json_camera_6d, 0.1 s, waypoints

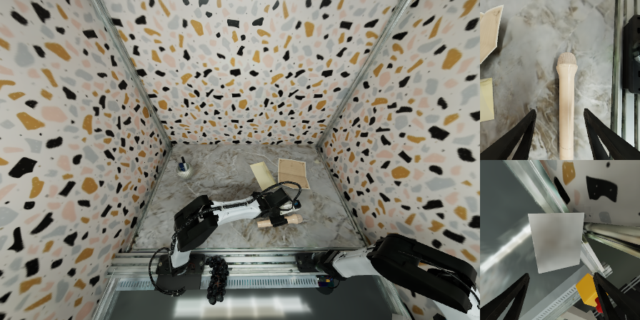R 564 598 426, 26 68 68, 78 27 -57, 94. L 203 266 702, 55 45 70, 16 77 -61, 70. Camera 794, 1 -64 -77
{"right": {"position": [0.564, 0.598, 0.426], "rotation": [0.574, -0.677, 0.461, 0.777, 0.273, -0.567], "gripper": 0.094}, "left": {"position": [0.203, 0.266, 0.702], "rotation": [0.819, -0.452, -0.354, 0.161, 0.772, -0.614], "gripper": 0.070}}

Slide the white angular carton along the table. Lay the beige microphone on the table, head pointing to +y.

{"right": {"position": [0.564, 0.598, 0.426], "rotation": [0.575, -0.676, 0.461, 0.776, 0.273, -0.569], "gripper": 0.094}, "left": {"position": [0.204, 0.274, 0.697], "rotation": [0.839, -0.434, -0.328, 0.148, 0.763, -0.629], "gripper": 0.070}}
